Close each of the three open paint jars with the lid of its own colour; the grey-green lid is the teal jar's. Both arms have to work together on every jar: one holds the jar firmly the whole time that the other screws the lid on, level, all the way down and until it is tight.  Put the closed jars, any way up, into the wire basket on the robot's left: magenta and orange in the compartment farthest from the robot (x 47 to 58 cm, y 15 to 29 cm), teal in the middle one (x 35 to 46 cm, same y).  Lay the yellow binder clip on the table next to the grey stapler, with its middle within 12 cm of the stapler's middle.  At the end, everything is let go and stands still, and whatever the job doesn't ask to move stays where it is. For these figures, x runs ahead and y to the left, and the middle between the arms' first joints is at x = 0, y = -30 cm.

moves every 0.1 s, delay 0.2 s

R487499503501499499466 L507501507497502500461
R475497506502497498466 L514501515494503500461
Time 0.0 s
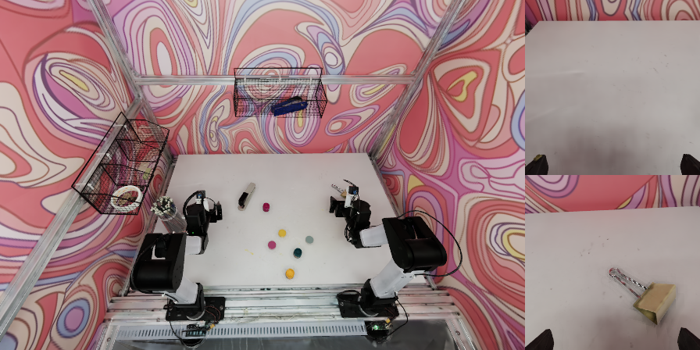C551 R584708387500535594600503499094 L433708378493541591600502506093

R451495509505495496482 L528500527489506500479
R435490513508494495500 L540499535485509499500
R427484510511494495500 L546501532480510500500
R428480507513496496500 L546507525476509502500
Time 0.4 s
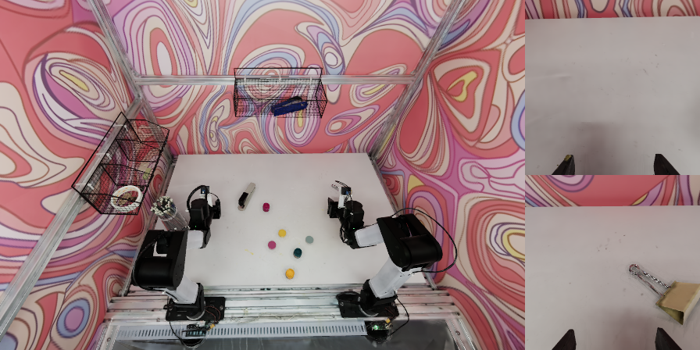C551 R570710387493536593600499507061 L441706386500546589600502499055

R432479500514498497500 L546511515473509503500
R433480495514499498500 L546513510472509504500
R435482487513500500500 L544513503472509506500
R436482482513500501500 L543512499472509507500
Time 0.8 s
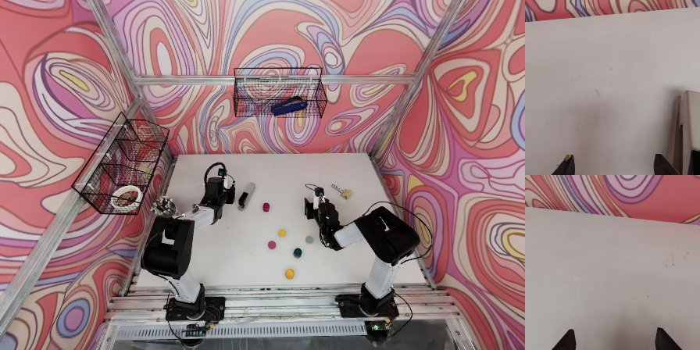C551 R544708386484528595598493519061 L457703397510561579599501486055

R438483475512500502500 L542510492471510508500
R440485470512500503500 L540508487471510508500
R443486464511500504500 L538506480471510509500
R446488460510500505500 L536506474471511510500
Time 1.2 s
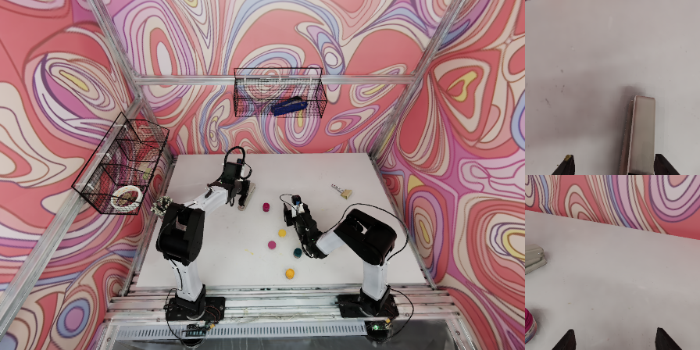C551 R520706376476519595596491526061 L473702402515577562597502474055

R450489454509500506500 L534506466471511510500
R453490451508501507500 L532506460470511511500
R458493446507501507500 L529506453470512512500
R461495443506501507500 L526506448470512513500
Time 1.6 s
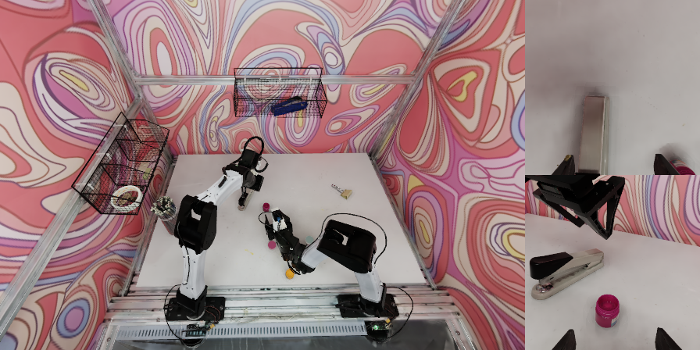C551 R500705360469511594594491532061 L487700399514589543593503463055

R469497441505501507500 L520519446469511514500
R473498441504501507500 L515530446469510514500
R484498454503502507500 L504537458475507512500
R491498468502503506500 L496537469481504510500
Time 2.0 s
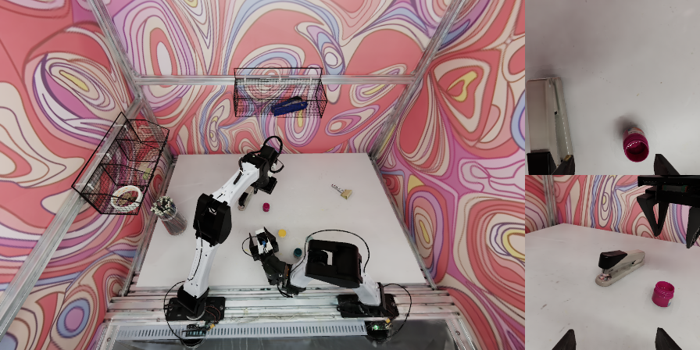C551 R487705339462505592592493538061 L499701389510597520588502452055

R499498486501505504500 L493522481488502506500
R502498497501505503500 L494511489493501503500
R503498501501504502500 L495507491494501503500
R502500502500503502500 L495506492495501502500
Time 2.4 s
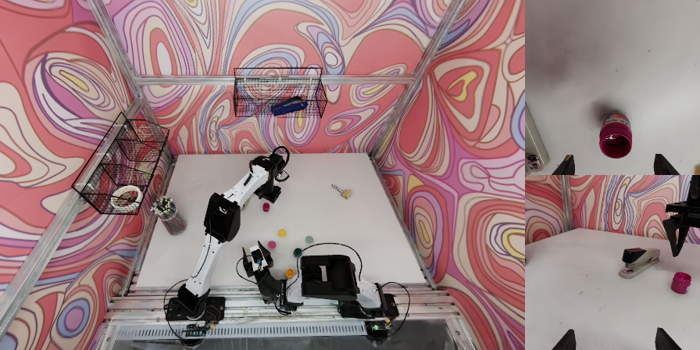C551 R484704330462502592592496538061 L500709384504600509586501449055

L495506492495501502500
L496506493495501502500
L496505493496501502500
L496505495497501502500
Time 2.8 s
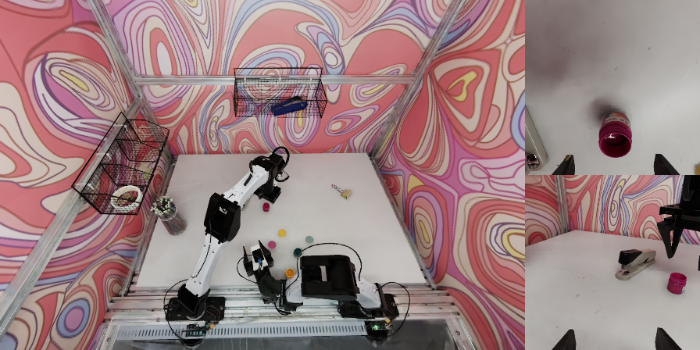C551 R484704330463502593593497537061 L500709383503600507586501449055

L498501498
hold
hold
hold
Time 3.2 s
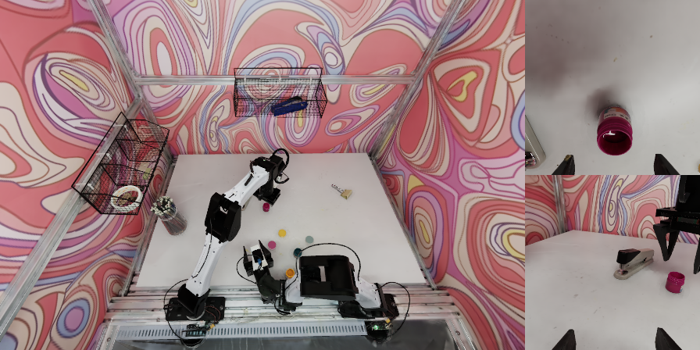C551 R484704331464501593593497536061 L499711381502600504585500448055

hold
L499507500499500500500
L499515499498500501500
L498525498497500501500
L498533498496499502500
L500530500
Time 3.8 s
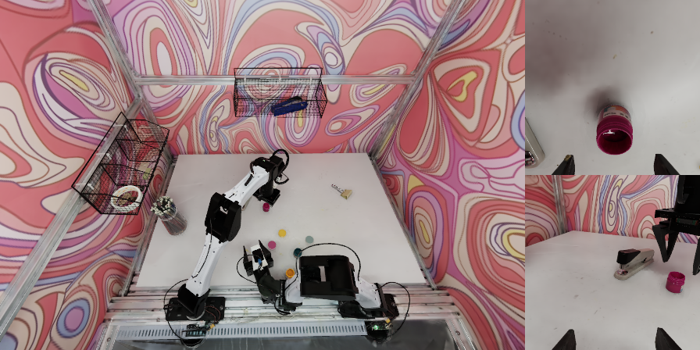C551 R484704331464501593593498536061 L498713380501600502585500448055

L501522503
L502511504
L502505504
L502503504
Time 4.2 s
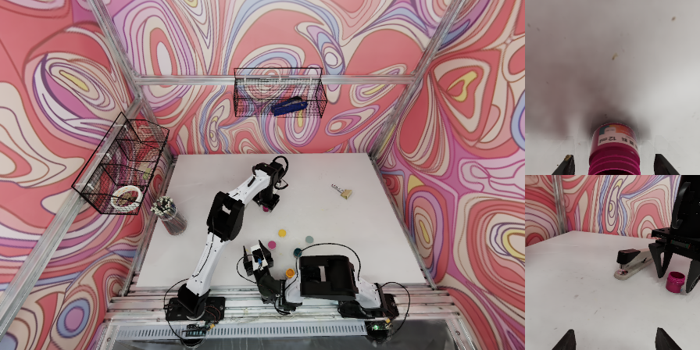C551 R484704331464501593593498536061 L498721380499600498585500448055

L501503503
L500503502
L500503502
L500502501
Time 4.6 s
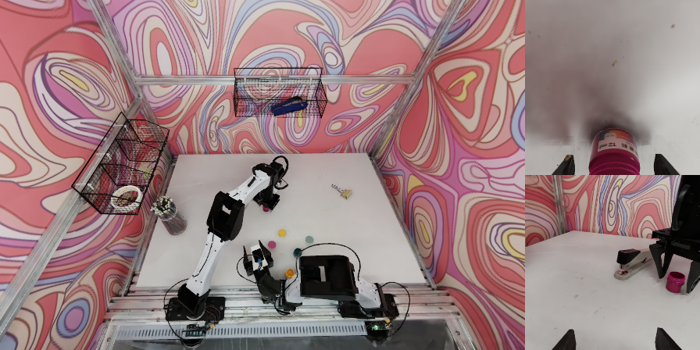C551 R484704331464501593593498536061 L498721380499600500585500448055

hold
hold
hold
hold
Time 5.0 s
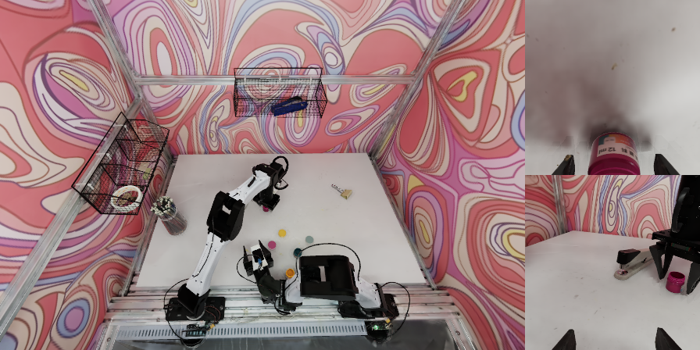C551 R484704331464501593593498536061 L498721381500600500585500448055

hold
L500500500500500501465
L500500500500500501465
L500500500500500500481
L500499500500500500489
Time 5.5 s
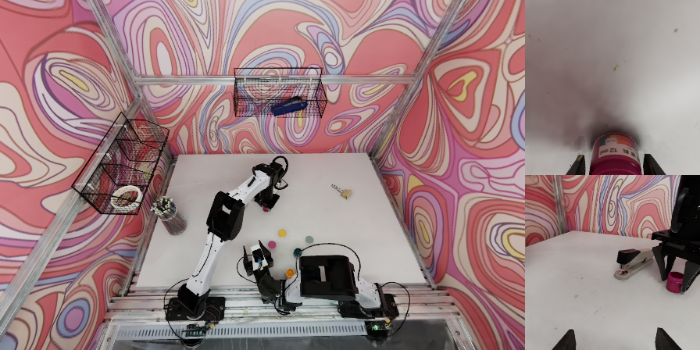C551 R484704331464501593593498536061 L498721381500600500585500448032

L500500500500500501489
L500500500500500501489
R497494507 L501487501500500500490
R494489515 L502474502501500499490
R492492520 L497452496501505498490
R493496523 L491435488500509498490
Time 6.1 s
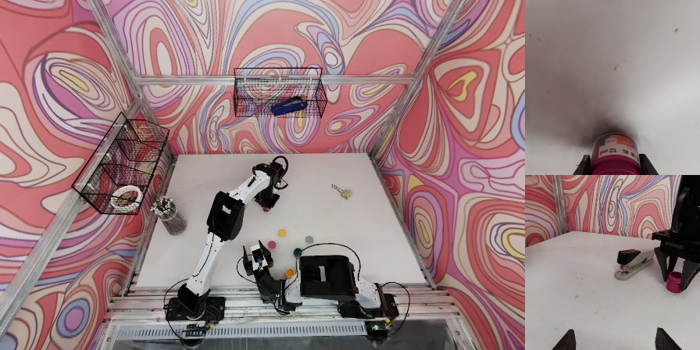C551 R483704331464501593593498536061 L499720381500600500586500448032

R495498515 L478438467495520497490
R496500506 L468440452493529495490
R497503501500498497500 L462454439491535493490
R498503500500499497500 L463470437490537491490
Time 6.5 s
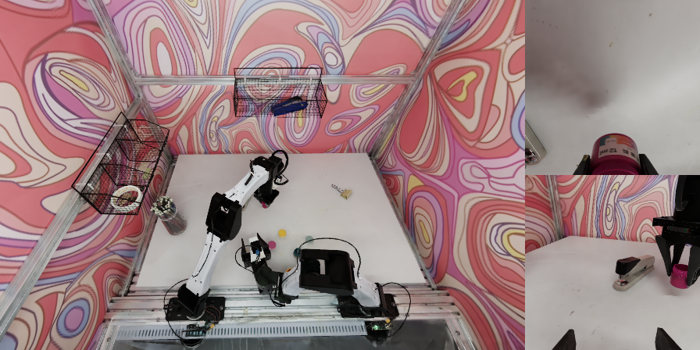C551 R482702337465501594594500535061 L494708375500600495579497439032

R498503500500499497500 L469487438490537489490
R499503500500499497500 L473496440491536488490
R499502500 L482497454494530487490
L490493468498524487490
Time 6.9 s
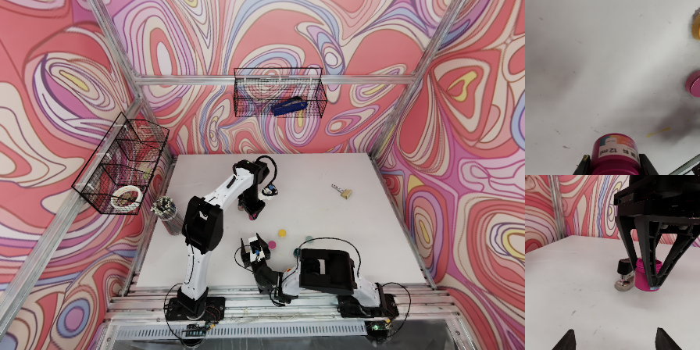C551 R481702337464501593593499536061 L481703354502598479556482419032

L499491487502516489490
L502491494503510492490
L504491498503506494490
L503491498503504494490
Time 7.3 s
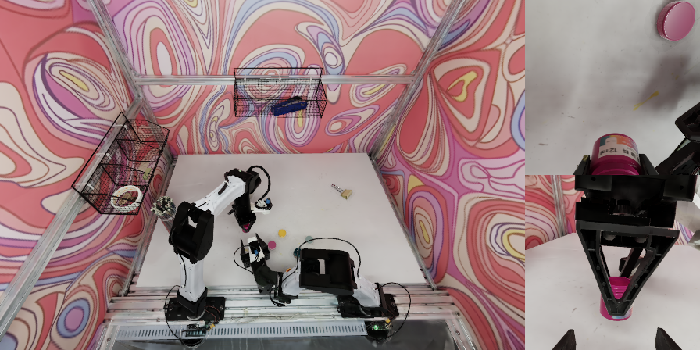C551 R481703337464502593593498536061 L477704347504597475539475411032

L503491497502503495490
L503490497502502495490
L502491498502501496490
L501494498
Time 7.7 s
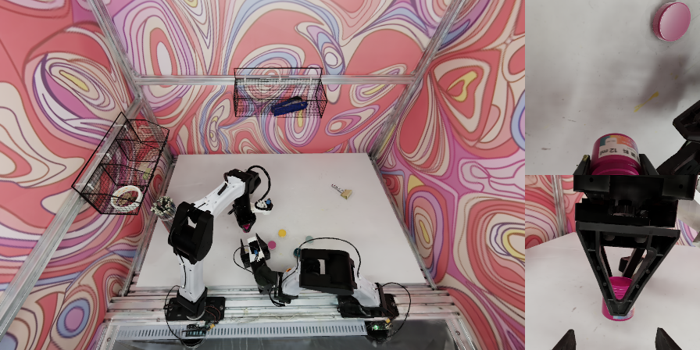C551 R481703337464502593593497536061 L478703347506597476537475410032

L500498499
hold
hold
hold
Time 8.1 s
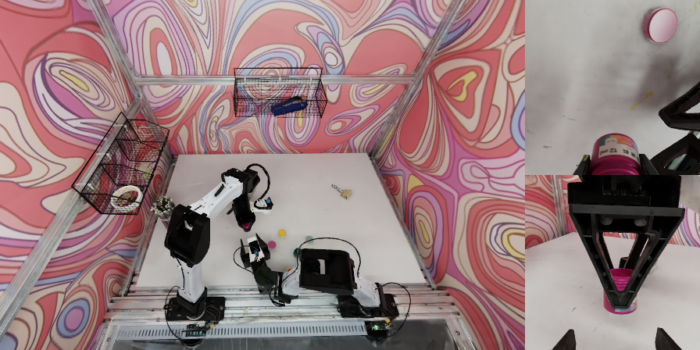C551 R481703337464502593593497536061 L478701346509597477535476410032

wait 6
R499500508
R498499516
R495498525
R490498529
R488499522
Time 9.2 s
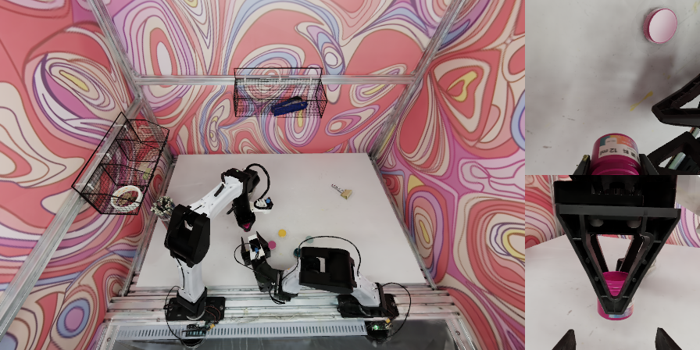C551 R482703342465502594594498535061 L478701346509597477535476410032

R488503514
R491508504500497497500
R492510500500498497500
R494509499500498497500
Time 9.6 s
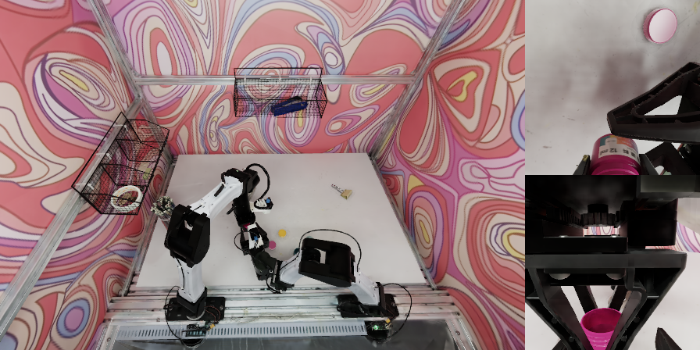C551 R480700348466500594594500534061 L478701346509597477535476410032

R495507499
R495505499
R496505499
R496505500
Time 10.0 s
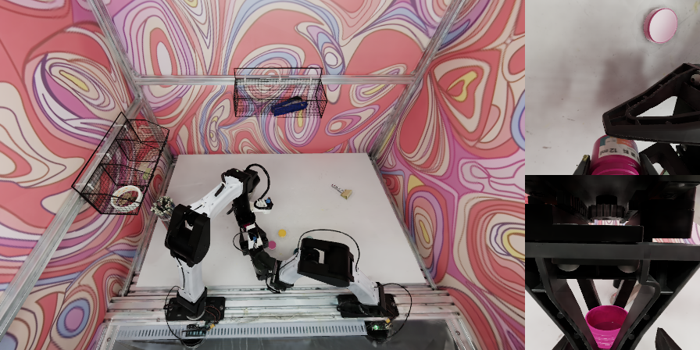C551 R480701348465501594594499535061 L478701346509597477535476410032

R497504500
R498502500
hold
hold
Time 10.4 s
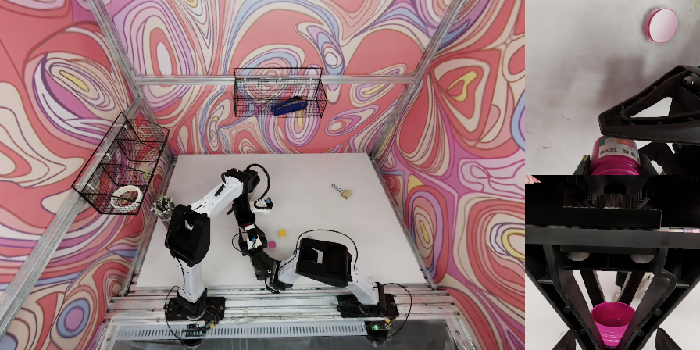C551 R479703348464501593593498536061 L478701346509597477535476410032

hold
R500499499500501500460
R500499500500501500460
R501500500500501500460
R501500500500501500468
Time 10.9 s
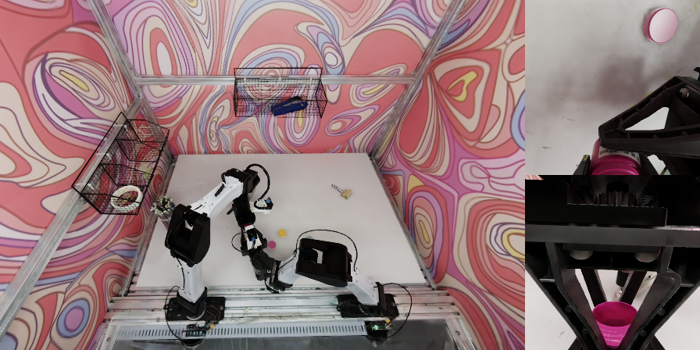C551 R478703348464501593593497536033 L478701346509597477535475410032

R501500500500500500468
R501500500500500500468
L500500500500500500523
L500500500500500500523
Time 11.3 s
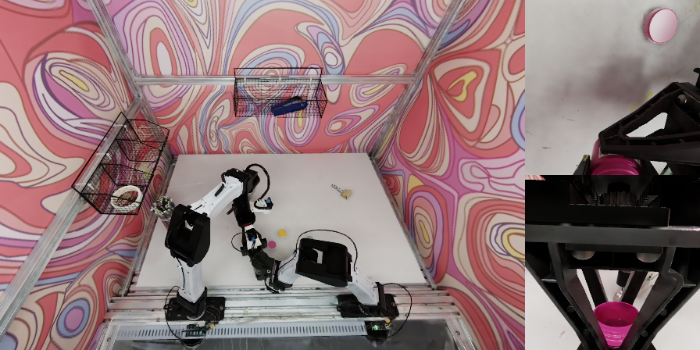C551 R478703348464501593593497536033 L478701346509597477535475410032

L500500500500500500517
hold
hold
hold
